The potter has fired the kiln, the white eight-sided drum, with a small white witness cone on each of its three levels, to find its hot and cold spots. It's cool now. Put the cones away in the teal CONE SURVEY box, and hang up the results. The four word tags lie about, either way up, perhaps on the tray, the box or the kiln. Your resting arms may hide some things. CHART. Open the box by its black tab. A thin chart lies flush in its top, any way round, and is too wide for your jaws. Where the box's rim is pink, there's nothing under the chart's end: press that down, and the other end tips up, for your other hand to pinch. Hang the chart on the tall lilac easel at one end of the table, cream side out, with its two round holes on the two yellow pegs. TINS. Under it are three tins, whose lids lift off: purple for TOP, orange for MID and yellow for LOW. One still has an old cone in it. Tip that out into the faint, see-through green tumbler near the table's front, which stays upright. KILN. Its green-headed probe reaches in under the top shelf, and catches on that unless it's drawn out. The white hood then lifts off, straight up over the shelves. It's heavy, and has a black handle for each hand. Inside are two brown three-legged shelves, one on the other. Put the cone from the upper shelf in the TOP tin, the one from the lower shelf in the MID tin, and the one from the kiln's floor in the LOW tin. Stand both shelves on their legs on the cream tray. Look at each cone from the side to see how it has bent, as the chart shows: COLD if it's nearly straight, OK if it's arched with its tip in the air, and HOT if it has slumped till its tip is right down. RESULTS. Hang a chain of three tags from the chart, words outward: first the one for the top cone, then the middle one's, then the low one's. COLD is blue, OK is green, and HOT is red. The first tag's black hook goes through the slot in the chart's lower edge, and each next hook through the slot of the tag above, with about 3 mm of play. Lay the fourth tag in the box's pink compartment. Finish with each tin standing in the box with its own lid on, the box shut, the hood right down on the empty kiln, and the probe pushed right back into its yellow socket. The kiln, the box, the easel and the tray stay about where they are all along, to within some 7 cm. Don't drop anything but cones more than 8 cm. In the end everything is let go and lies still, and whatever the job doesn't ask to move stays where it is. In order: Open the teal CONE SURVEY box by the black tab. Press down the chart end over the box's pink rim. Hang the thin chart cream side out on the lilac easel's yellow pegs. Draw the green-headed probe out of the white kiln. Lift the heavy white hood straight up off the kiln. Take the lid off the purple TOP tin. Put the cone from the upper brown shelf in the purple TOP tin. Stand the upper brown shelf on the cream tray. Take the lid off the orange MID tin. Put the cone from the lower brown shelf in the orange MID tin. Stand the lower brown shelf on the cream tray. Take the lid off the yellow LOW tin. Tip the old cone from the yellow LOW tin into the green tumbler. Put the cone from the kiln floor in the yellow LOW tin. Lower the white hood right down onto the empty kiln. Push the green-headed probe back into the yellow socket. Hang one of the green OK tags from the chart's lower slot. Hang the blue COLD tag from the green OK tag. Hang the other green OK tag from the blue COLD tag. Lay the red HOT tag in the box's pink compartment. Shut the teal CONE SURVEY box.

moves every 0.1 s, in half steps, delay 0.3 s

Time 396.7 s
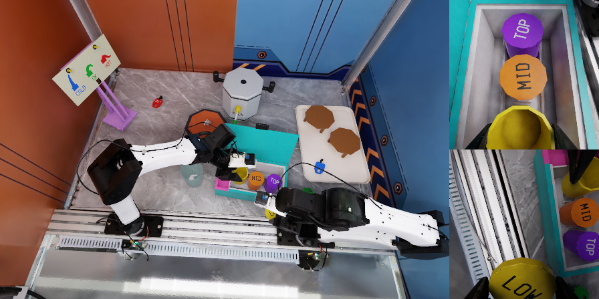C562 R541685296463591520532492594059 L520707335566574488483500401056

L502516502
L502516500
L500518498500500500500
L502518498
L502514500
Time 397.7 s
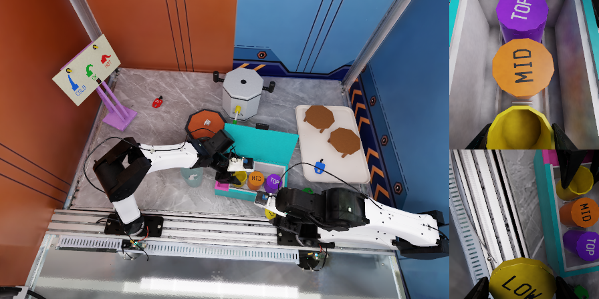C562 R541685296463591520532492594059 L520713335566574489483500401056

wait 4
L500502498498500502514
L500502498498500502514
L500502498498500502510
hold
hold
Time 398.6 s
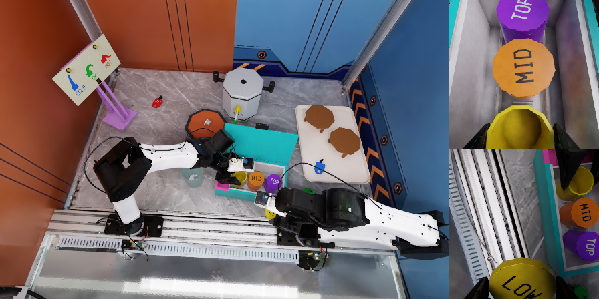C562 R541685296463591520532492594059 L520713335566574489483500401068

hold
hold
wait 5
L492476494496500504500
L485454489494500506500
L480430495492494508500
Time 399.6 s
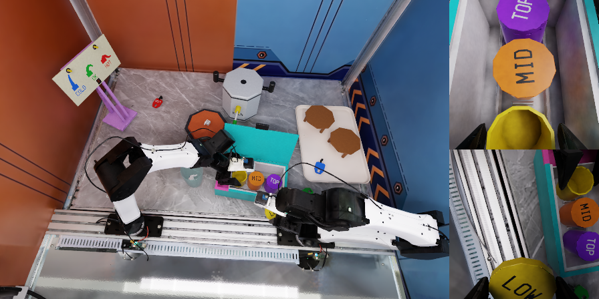C562 R541685296463591520532492594059 L520713335565575488483500401069

L478408503496486504500
L463396522498472504500
L446398537496458506500
L431416548496454508494
L427430552496454508494
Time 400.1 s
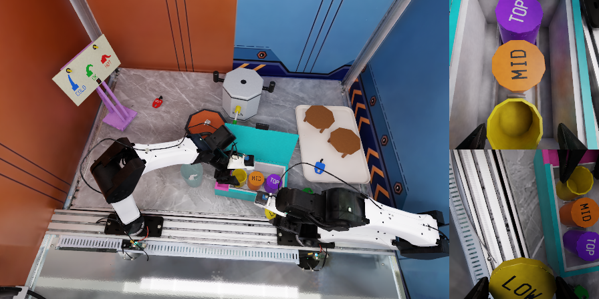C562 R541685296463591520532492594059 L517705334561578487487494401069

L438448542496462506488
L443450545498464506488
L443446551500464504488
L451446549502466502488
L449444557504464502489
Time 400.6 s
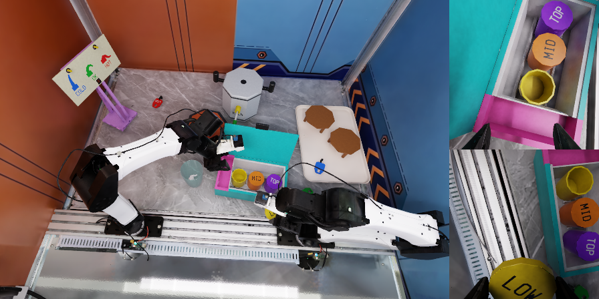C562 R541685296463591520532492594059 L505695343557582499514490401054

L452448563504462502494
L457454559506466502500
L460464566504464504500
L460476570502462508500
L468482564502468506500
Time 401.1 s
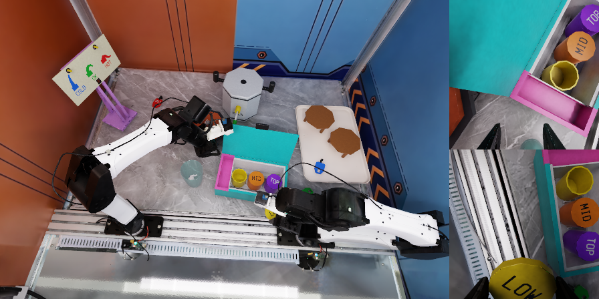C562 R541685296463591520532492594059 L495688355551585512538490408041

L468498570503464510500
L468508574501462512500
L474504568501466510500
L474508576501464510500
L473512578501460512500
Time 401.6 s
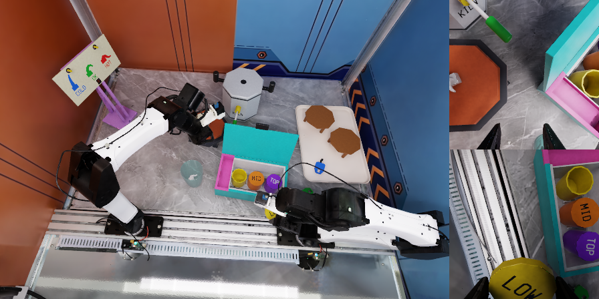C562 R541685296463591520532492594059 L489687366543588520555492417041

L480508567503466510500
L480518565503466510500
L483518559503468510500
L486518561503468510500
L489510547502476506500
